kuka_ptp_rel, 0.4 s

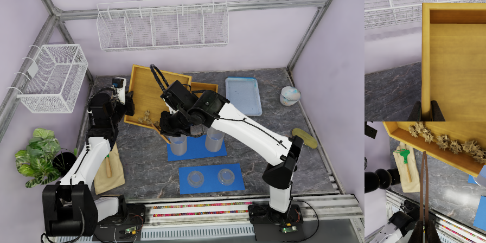R joints 57 110 121 -67 -12 55, 227 116 262, 12 57 -81, 12 -82 -56, 8. L joints 0 71 46 11 13 7, 412 263 247, 94 -23 -25, -25 -97 -5, 8. Camera -126 38 888, 53 2 -85, 0 -100 -2

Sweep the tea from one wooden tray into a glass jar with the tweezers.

R: GRIP(0.0)
L: GRIP(0.0)
